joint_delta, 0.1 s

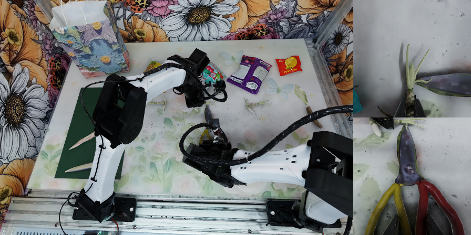R joints 68 103 43 -10 43 57, 231 -51 15, 73 -3 -68, 2 -100 6, 31. L joints -34 134 106 -50 13 45, 388 -6 16, 4 -29 -96, -99 -15 1, 10. Camera -20 30 702, 45 7 -89, 3 -100 -6

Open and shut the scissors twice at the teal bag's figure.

R500468509459500500469 L500500500500500500498
